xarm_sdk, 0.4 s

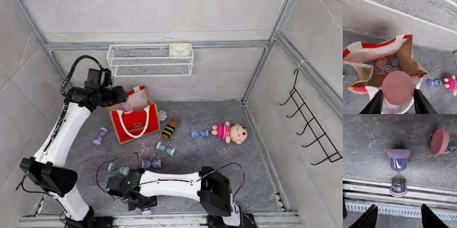R 69 62 105, 0 -1 -100, 16 -99 1, 62. L 459 168 340, 69 -24 -68, 1 -94 34, 41. Camera -110 -51 897, 64 -1 -77, -2 -100 -1
right.set_servo_cartesian([69.0, 62.5, 104.6, 179.4, 0.1, 9.0])
right.set_gripper_position(584)
left.set_servo_cartesian([458.7, 168.1, 339.9, 153.6, -40.3, 18.4])
left.set_gripper_position(390)

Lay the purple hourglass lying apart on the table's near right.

right.set_servo_cartesian([69.0, 61.9, 106.6, 179.3, 0.1, 9.1])
right.set_gripper_position(590)
left.set_servo_cartesian([475.4, 164.3, 373.5, 153.0, -48.4, 17.1])
left.set_gripper_position(0)
